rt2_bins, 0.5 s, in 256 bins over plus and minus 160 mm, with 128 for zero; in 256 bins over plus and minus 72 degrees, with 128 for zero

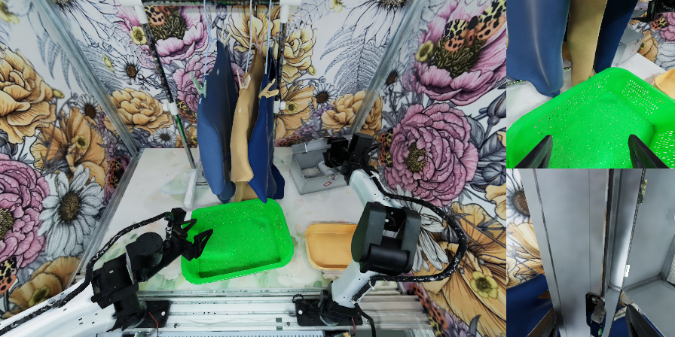R 527 -364 235, 90 21 -38, -37 -9 -92, 62. L 206 94 193, 73 -59 -34, -57 -80 17, 71. Camera -64 -64 795, 65 -1 -76, -1 -100 0

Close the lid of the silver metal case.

0 101 119 101 121 158 128 105 128 128 128 128 128 128 58
